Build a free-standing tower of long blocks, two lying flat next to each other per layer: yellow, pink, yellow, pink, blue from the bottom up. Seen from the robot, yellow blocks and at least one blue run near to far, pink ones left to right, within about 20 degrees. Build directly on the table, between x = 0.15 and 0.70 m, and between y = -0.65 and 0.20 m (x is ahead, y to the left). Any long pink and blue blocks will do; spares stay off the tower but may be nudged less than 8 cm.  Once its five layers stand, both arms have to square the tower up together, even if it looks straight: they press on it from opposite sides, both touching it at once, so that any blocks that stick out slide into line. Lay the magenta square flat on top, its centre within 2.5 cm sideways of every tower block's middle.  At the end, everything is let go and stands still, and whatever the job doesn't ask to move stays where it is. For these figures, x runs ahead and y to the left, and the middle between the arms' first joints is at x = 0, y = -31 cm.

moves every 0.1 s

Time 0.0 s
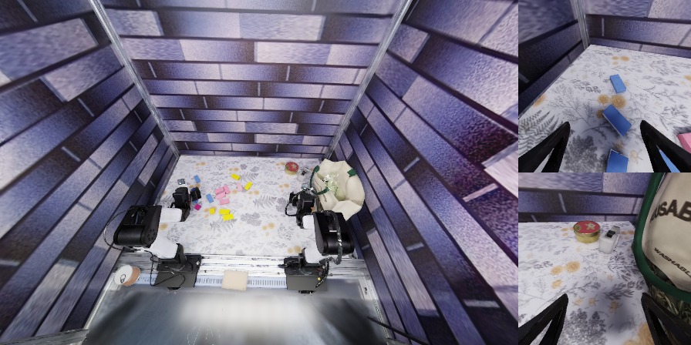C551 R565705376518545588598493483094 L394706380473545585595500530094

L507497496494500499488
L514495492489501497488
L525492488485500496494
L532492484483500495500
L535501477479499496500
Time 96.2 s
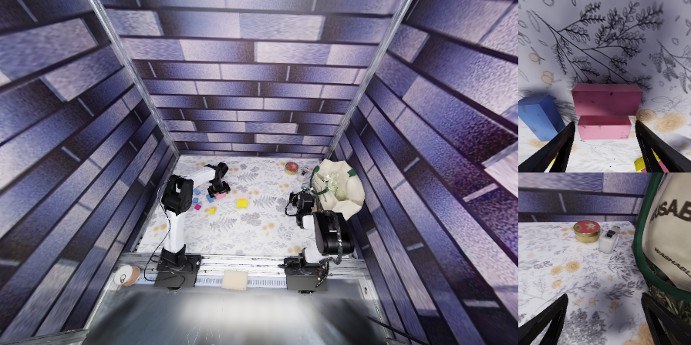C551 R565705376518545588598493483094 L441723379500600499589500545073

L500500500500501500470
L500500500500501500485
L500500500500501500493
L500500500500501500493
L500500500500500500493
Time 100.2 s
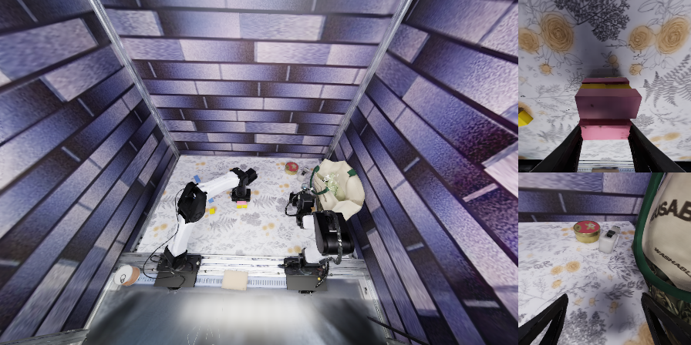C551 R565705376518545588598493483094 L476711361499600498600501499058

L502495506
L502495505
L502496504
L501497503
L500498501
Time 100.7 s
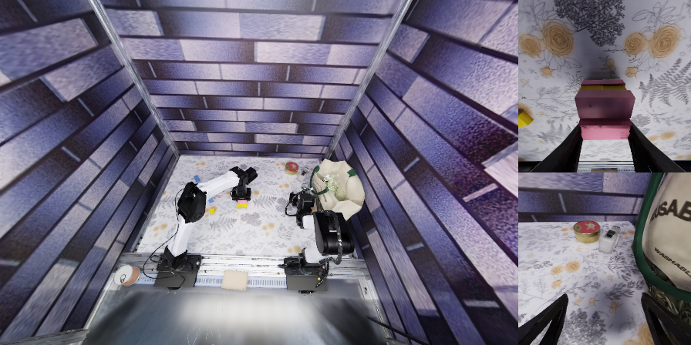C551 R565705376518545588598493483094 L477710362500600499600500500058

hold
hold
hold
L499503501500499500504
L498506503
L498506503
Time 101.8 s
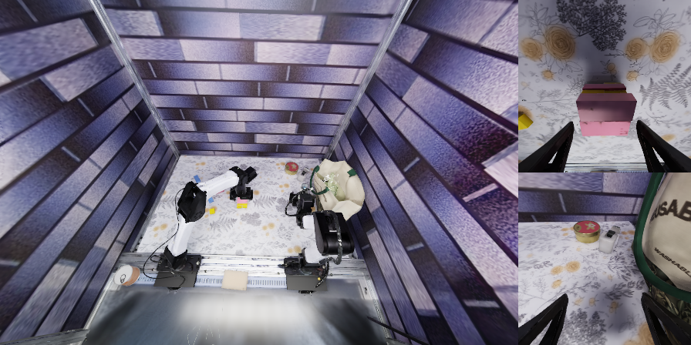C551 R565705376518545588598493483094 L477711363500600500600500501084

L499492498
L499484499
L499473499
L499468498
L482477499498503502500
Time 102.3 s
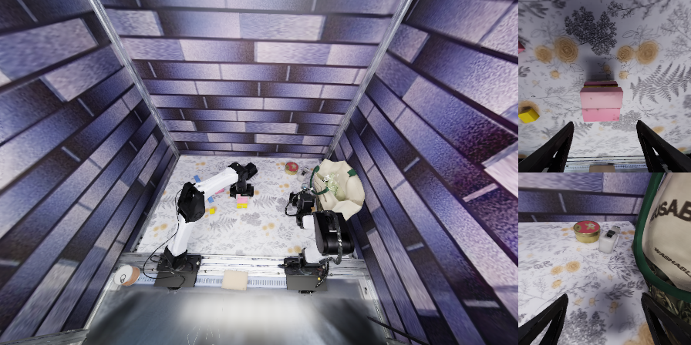C551 R565705376518545588598493483094 L478703365502600502600498500084

L466488500497506503500
L453497502497508503500
L450494505499509501500
L454488507502511499500
L460486510504512497500
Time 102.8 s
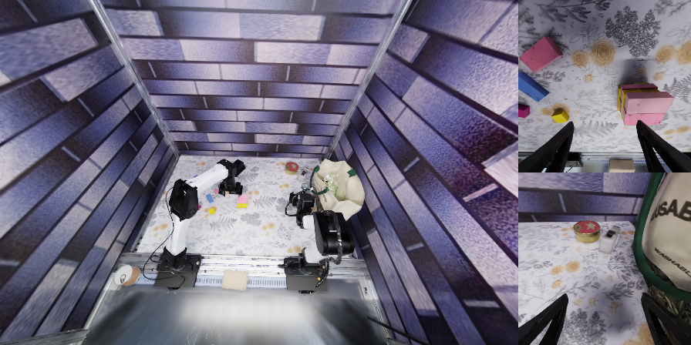C551 R565705376518545588598493483094 L460704368498600496600502495084

L461488511504513497500
L461491511503513498500
L460493511503513498500
L460494510503513498500
L460494510503513498500
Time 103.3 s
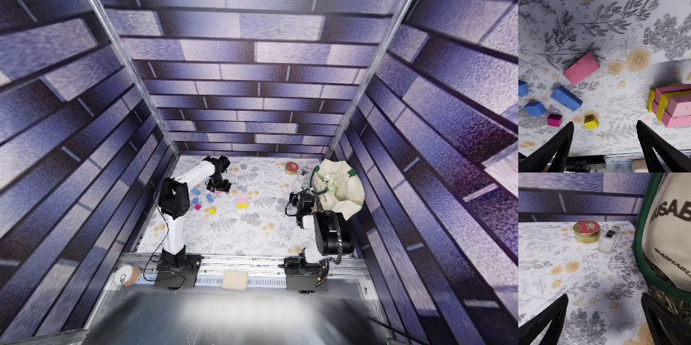C551 R565705376518545588598493483094 L442705373499600496599500484084

L461493510504513498500
L461493511504514499500
L461494510504514499500
L461495511504514499500
L460497510503513499500
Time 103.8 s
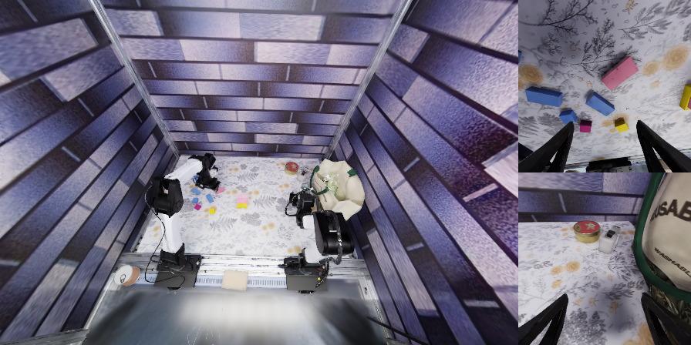C551 R565705376518545588598493483094 L425706378500600497596499473084

L460499510503513499500
L460501510503514500500
L461505511502514500500
L464508511501513500500
L476508509501511500500
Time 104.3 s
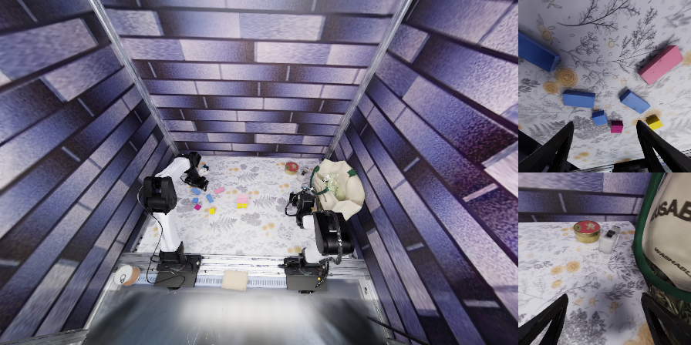C551 R565705376518545588598493483094 L408708382501600497593498462084

L480508509502510500500
L483506509502509500500
L483507510502508500500
L484508509501507500500
L489505507502505500500
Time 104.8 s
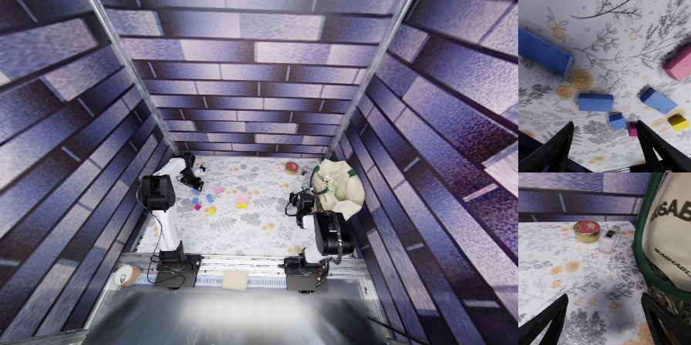C551 R565705376518545588598493483094 L400711384500600497589498455084

L494504506502505500500
L496504506502505500500
L496506505502504500500
L495508504501504500500
L494509504501503500500
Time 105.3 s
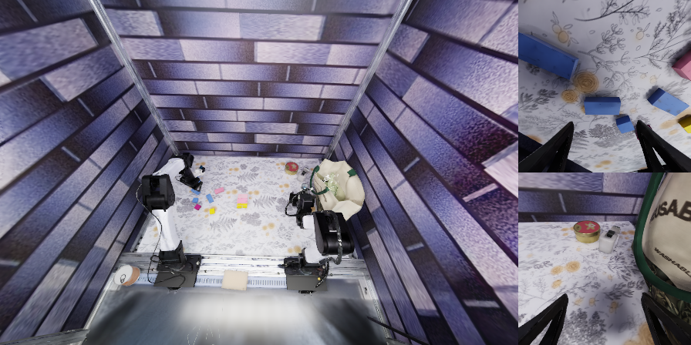C551 R565705376518545588598493483094 L398713386500600499587499451084

L495510502500504500500
L496508501
L498506500
L500504500
L500503499
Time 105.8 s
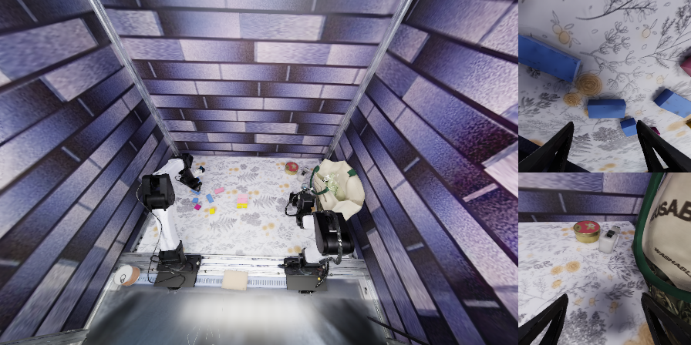C551 R565705376518545588598493483094 L397714386500600499586499448084

L500503499
L501503499
L500503499
L500503498
L500503498
L501502498
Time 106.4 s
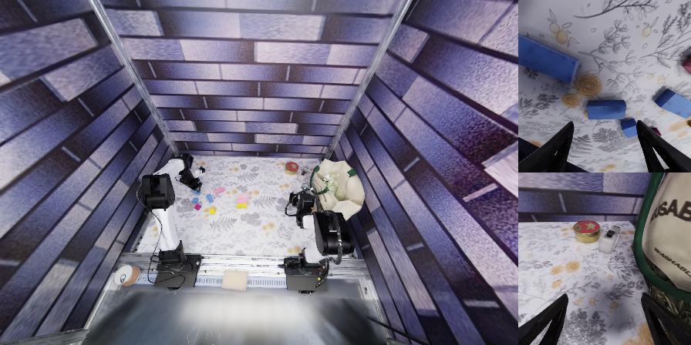C551 R565705376518545588598493483094 L397715386500600499585499448084

hold
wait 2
L501506499
L501511499
L501513499
L501509501
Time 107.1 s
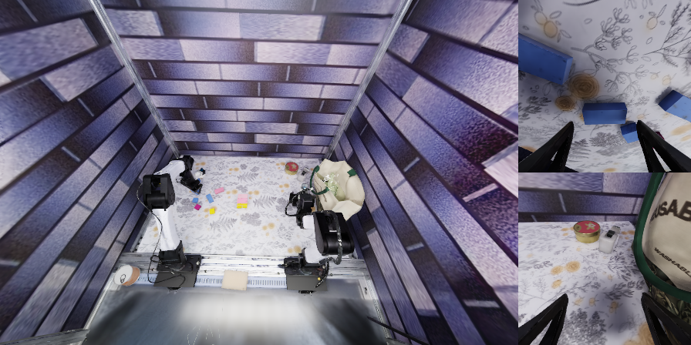C551 R565705376518545588598493483094 L397718385500600497585498448084

L501507502
L501507503
L501508502
L501507502
L501507502
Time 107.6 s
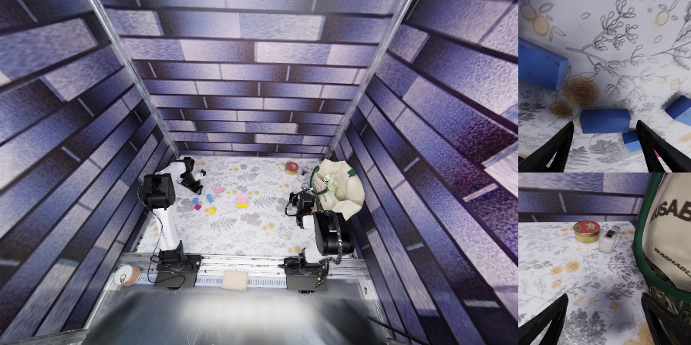C551 R565705376518545588598493483094 L397721385500600498585499448084

L501507502
L501505501
L501503501
hold
hold
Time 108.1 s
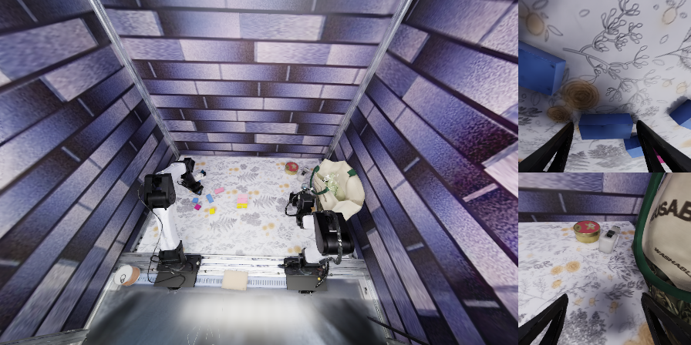C551 R565705376518545588598493483094 L397723385500600498585499448084

hold
hold
L501500501501499500466
L500500501501499500466
L500500500500499500482
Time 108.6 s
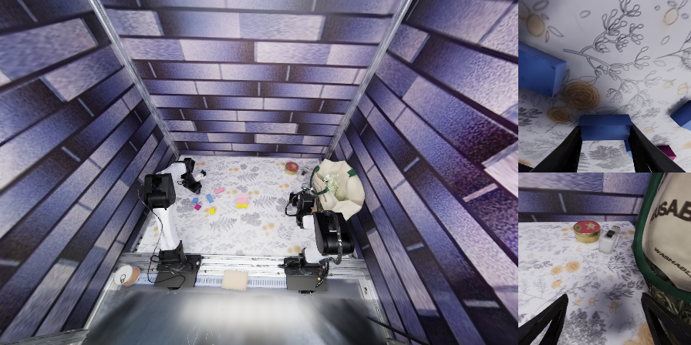C551 R565705376518545588598493483094 L397723385500600499585499448058

L500499500500500500493
L500499500500500500493
L500499500500500500493
L500489500500500500460
L500479500
L500468500
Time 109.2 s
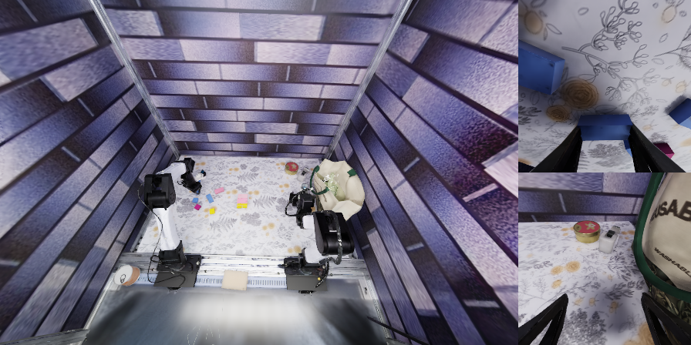C551 R565705376518545588598493483094 L397722385500600498585498448058

L500459502
L513461499502504500490
L526466494502509500490
L537470490502513500490
L543474489502515500490
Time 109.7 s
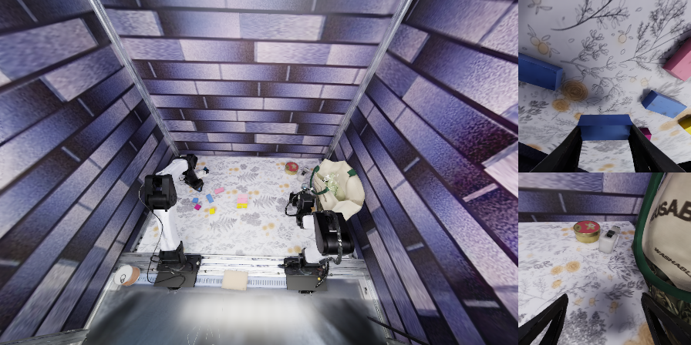C551 R565705376518545588598493483094 L404714385500600498581499442058

L542477487501515500490
L539479487501515500490
L538479488501515500490
L538479488501516500490
L538479488502516500490
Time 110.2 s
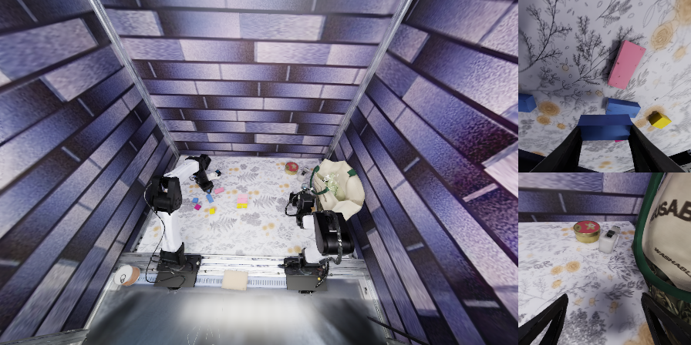C551 R565705376518545588598493483094 L421711380499600497569498427058

L538478488502516499490
L538477489503515499490
L538477489502515499490
L539477490503516499490
L540475492503516499490
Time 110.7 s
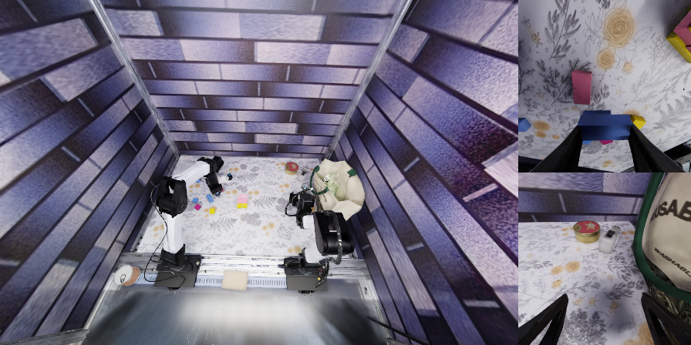C551 R565705376518545588598493483094 L436709375499600496553497415058

L540476493503516499490
L540477493503515499490
L539481492502515499490
L538485490500515499490
L538488490500516500490
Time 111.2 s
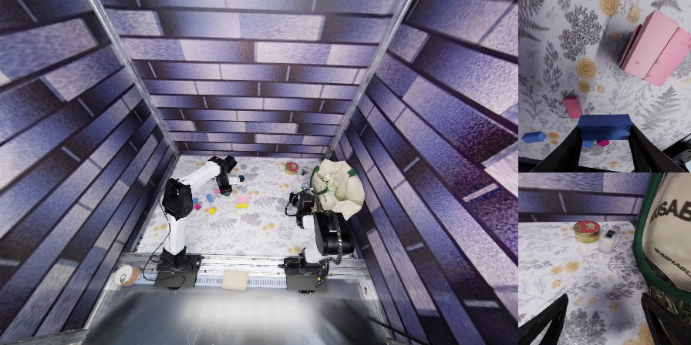C551 R565705376518545588598493483094 L453703373500600500536500407058

L538492490499516500490
L538493489499516501490
L538493489499516501490
L537493489499516500490
L534495489499514500490
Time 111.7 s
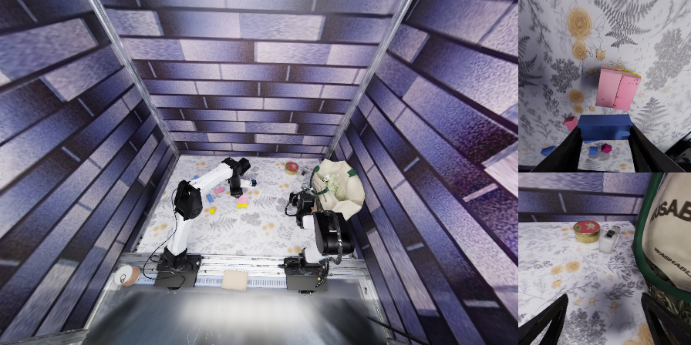C551 R565705376518545588598493483094 L469701369500600500517500401058

L524496491499511501490
L519499493499511501490
L516501494498511501490
L515502495499511500490
L511500496499508500490
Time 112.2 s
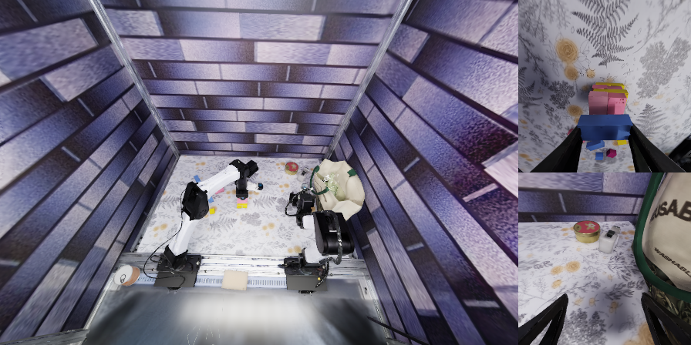C551 R565705376518545588598493483094 L477703367499600499505499400058

L506501496499506500490
L503502499500504500490
L502505499500503499490
L502507499
L502509499
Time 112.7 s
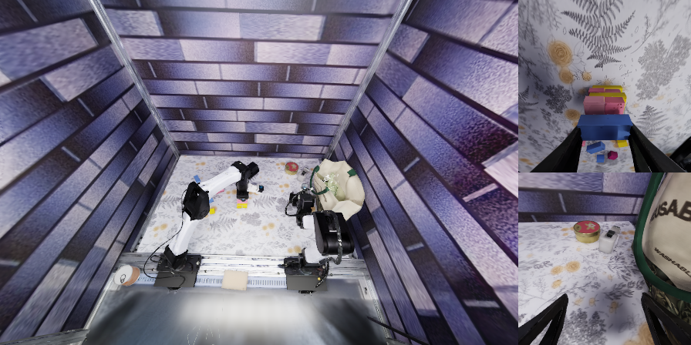C551 R565705376518545588598493483094 L477705366498600498503498400058

L503506500
L504504501
L503501500
L503499500
L502499499
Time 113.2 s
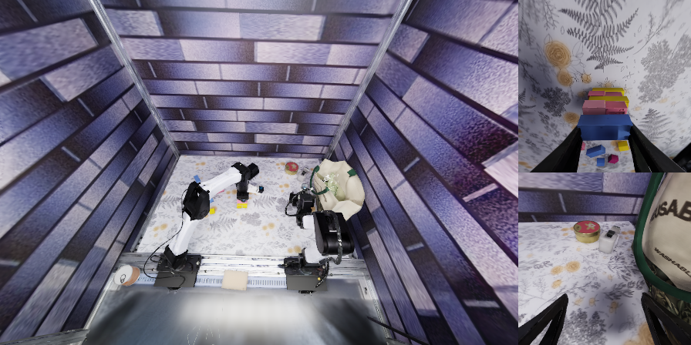C551 R565705376518545588598493483094 L477707367498600499503499400058

L502497499
L502497499
L502497499
L502497499
L502497499
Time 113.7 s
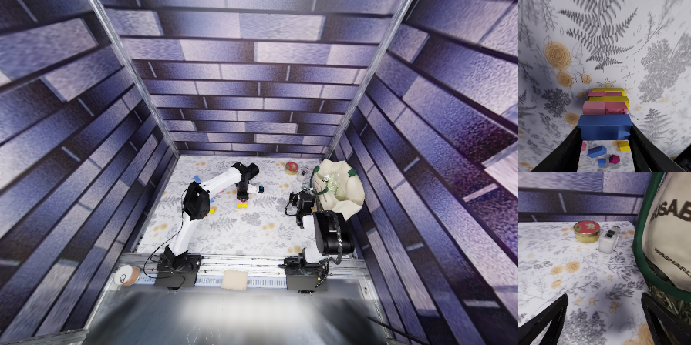C551 R565705376518545588598493483094 L477707367499600499501499400058

L502497499
L502497499
L502497499
L501497500
L500497500
L500497500
L500497500
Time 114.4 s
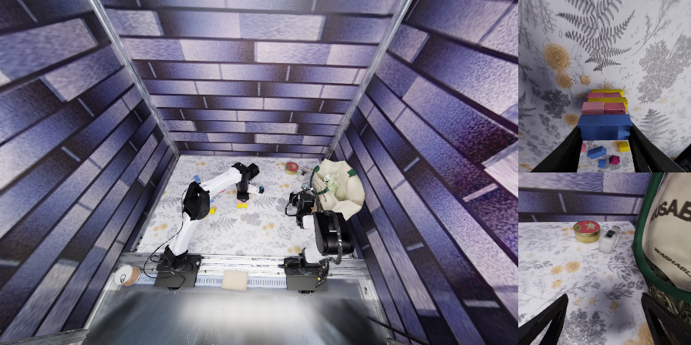C551 R565705376518545588598493483094 L478707366499600498501499400058

L501499500501500500504
L502501498
L502501499501500500527
L501499499500500500527
L500496501501500500517
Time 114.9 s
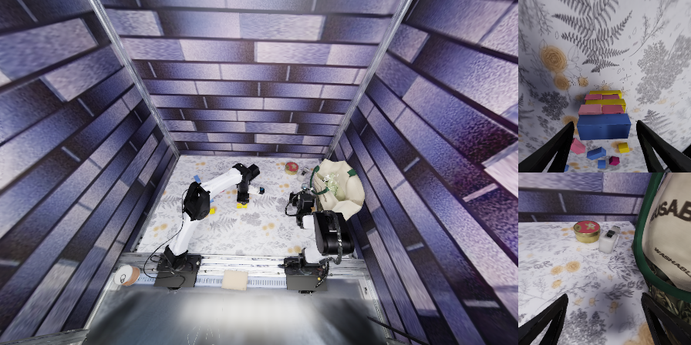C551 R565705376518545588598493483094 L478708366499600498500498400084

L500495502
L500487501
L500478501
L500468502
L499464501
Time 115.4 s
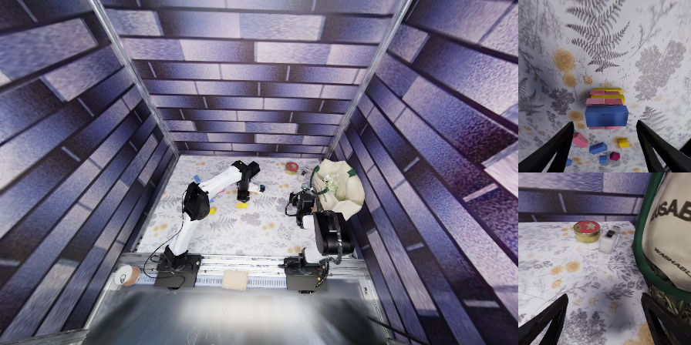C551 R565705376518545588598493483094 L480701367501600501500501400084

L482477500499496501500
L465493498497492503500
L453505498496489504500
L450504506499487502500
L454502511502487499500
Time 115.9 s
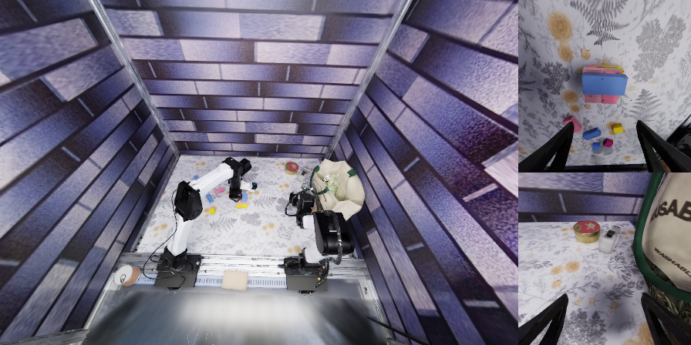C551 R565705376518545588598493483094 L466699365498600496509497400084

L457502512503487499500
L459504512503488499500
L459506512503488499500
L458509511503487499500
L458509511503487499500
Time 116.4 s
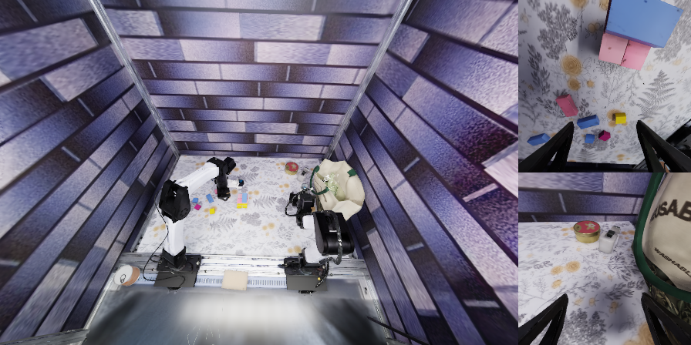C551 R565705376518545588598493483094 L448701368499600496525497403084

L458509512503488499500
L459510512503488500500
L459512511502489500500
L461513509502489500500
L472509508502493500500
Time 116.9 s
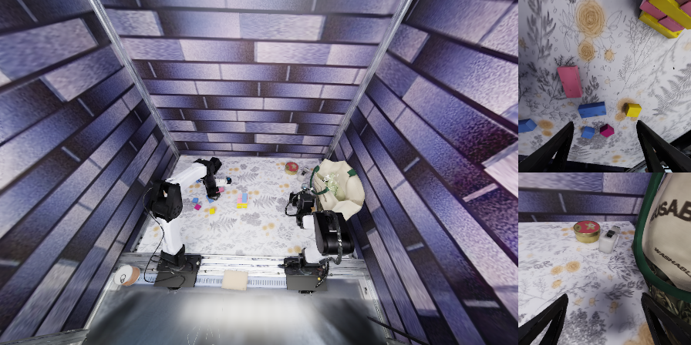C551 R565705376518545588598493483094 L432706370500600496541497409084

L477509507503494500500
L480509507503495500500
L480511505502495500500
L480510506502495500500
L486507506502496500500
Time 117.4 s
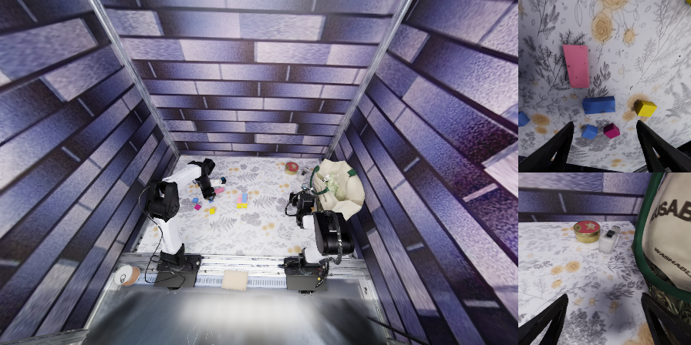C551 R565705376518545588598493483094 L425710372500600498547498412084

L491507505501496500500
L493508503501496501500
L492510502500495501500
L491512501500495501500
L491512502500494501500
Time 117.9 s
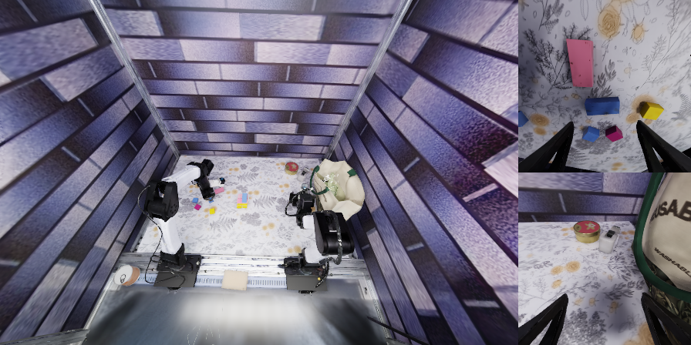C551 R565705376518545588598493483094 L424712372500600499549499413084

L491513502500493501500
L492510502500494501500
L493509502499495501500
L494507501499496501500
L495507501499496501500
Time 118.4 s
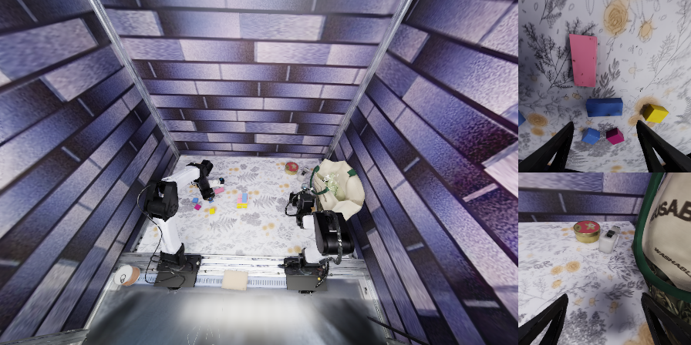C551 R565705376518545588598493483094 L423713373501600500551500414084

L495507501499496501500
L495507500499496501500
L495507499498497501500
L496506499
L498506499
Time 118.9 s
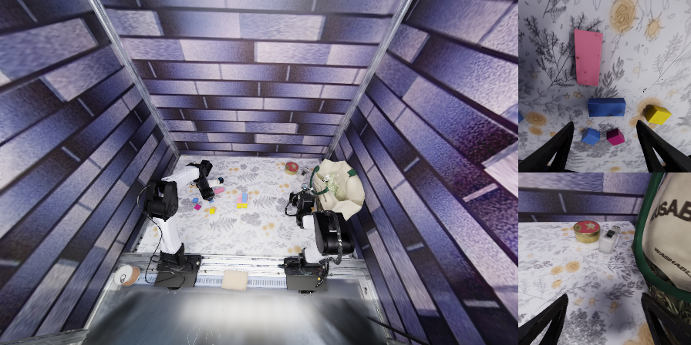C551 R565705376518545588598493483094 L422714373501600499554499416084

L499504499
hold
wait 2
L501506500
L502511499
L503515499
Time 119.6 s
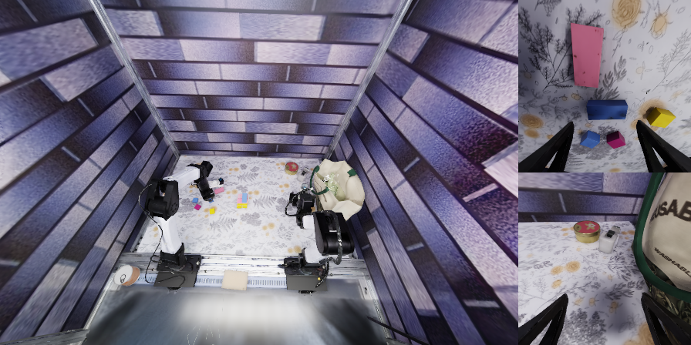C551 R565705376518545588598493483094 L422716373500600498554499416084

L503512499
L502510501
L502508502
L502510501
L502510500
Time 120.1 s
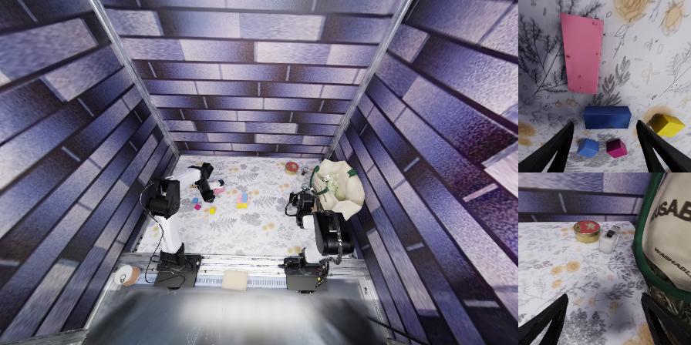C551 R565705376518545588598493483094 L422720373500600498554499416084

L502510500
L502509500
L502507500
L502505500
L502503500
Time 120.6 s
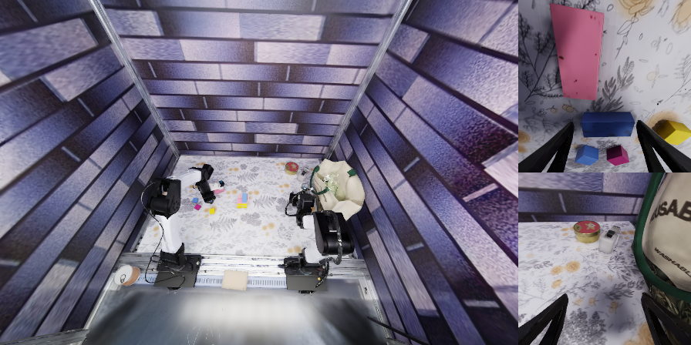C551 R565705376518545588598493483094 L422722373500600498554499416084

L502502499
L502502499
L502502499
hold
hold
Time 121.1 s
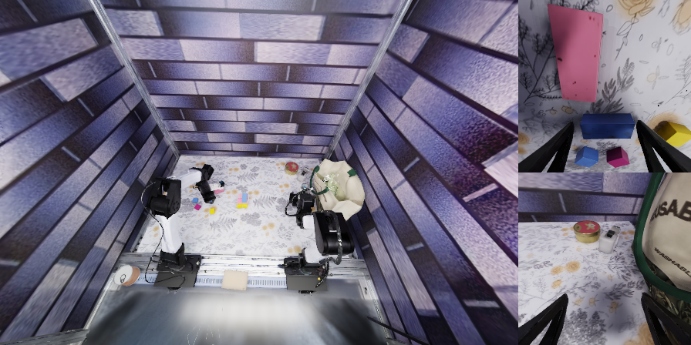C551 R565705376518545588598493483094 L422723373500600499554499416084

hold
hold
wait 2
L500500500500501500466
L500500500500501500466
L500500500500501500483
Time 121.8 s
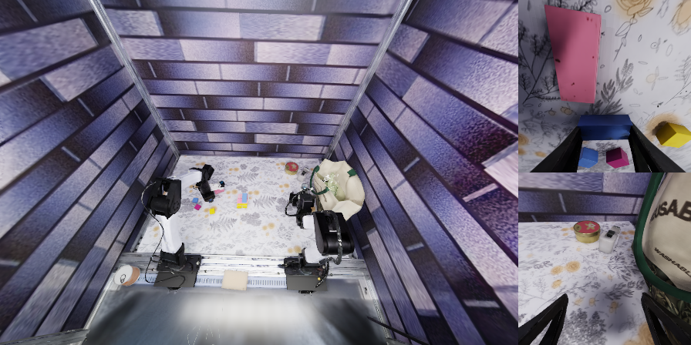C551 R565705376518545588598493483094 L422723373500600499554499416058

L500500500500501500493
L500500500500501500493
L500499500500501500493
L500490500500500500460
L500480500
L500469500
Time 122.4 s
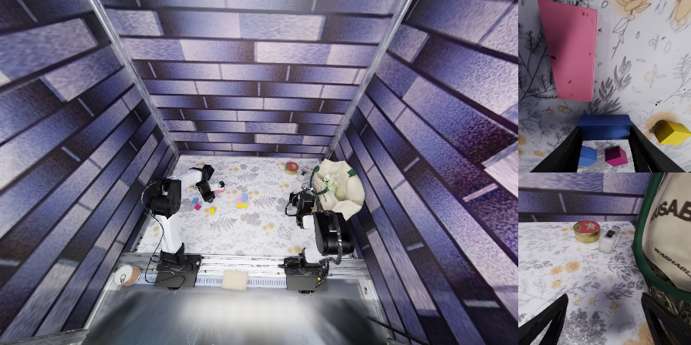C551 R565705376518545588598493483094 L422722372499600497554498416058

L500459502
L512457501503505499490
L523459498503509499490
L534462496503512499490
L537466496502513499490
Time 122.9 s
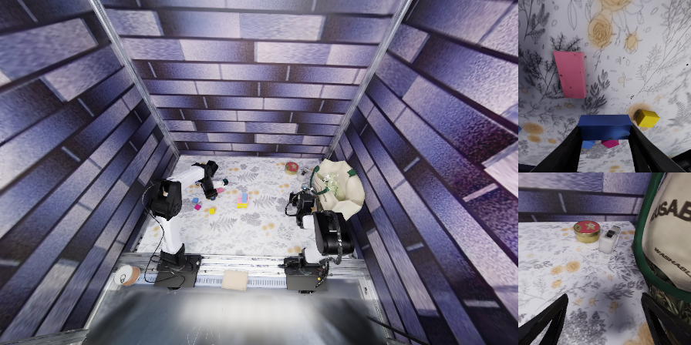C551 R565705376518545588598493483094 L430713371499600497546498411058

L536467496502513499490
L534468496502512499490
L534471495501512499490
L534473494501512500490
L534476493500513500490
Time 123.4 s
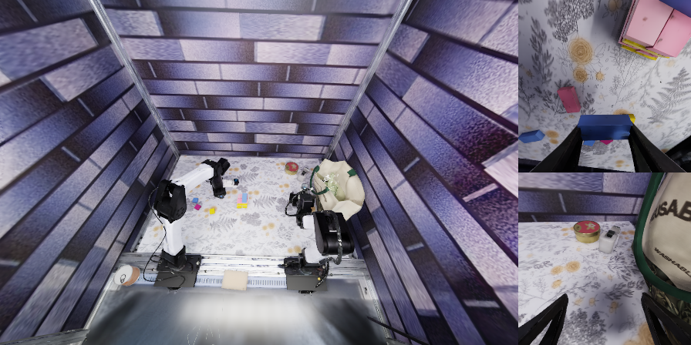C551 R565705376518545588598493483094 L445704370500600500530500405058

L534480493499513500490
L534484493498513501490
L534485493498512501490
L534485493499512501490
L534486492499512500490
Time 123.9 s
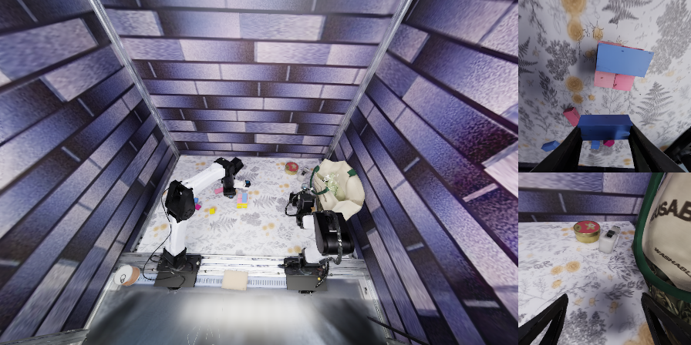C551 R565705376518545588598493483094 L461700368500600500513500401058

L521488494499509500490
L517495495499509501490
L515499495499510501490
L512500498499508500490
L507504499500505500490
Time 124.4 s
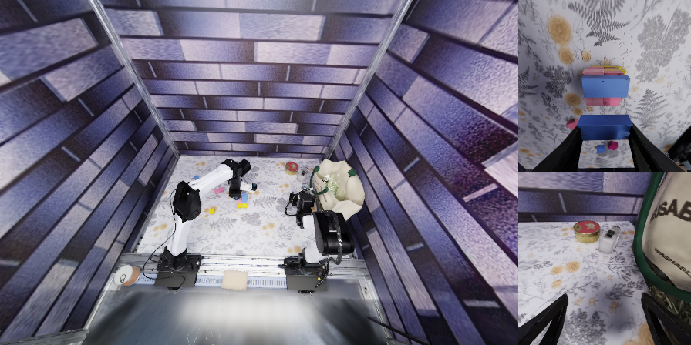C551 R565705376518545588598493483094 L468701366499600499502499400058

L502506500
L500506502
L500508502
L502506503
L502506503
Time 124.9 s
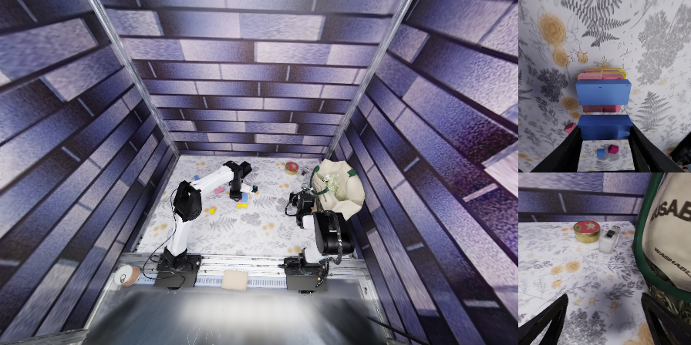C551 R565705376518545588598493483094 L468704366498600498501498400058

L503506502
L504507502
L505506502
L506506502
L504504501
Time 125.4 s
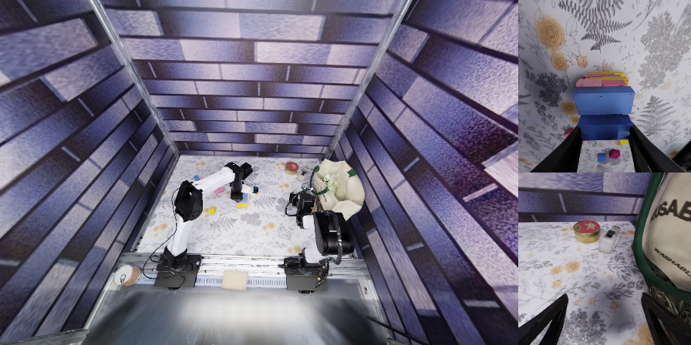C551 R565705376518545588598493483094 L470706366499600499500499400058

L503501501
hold
hold
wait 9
L503501501500500500504
L505504501
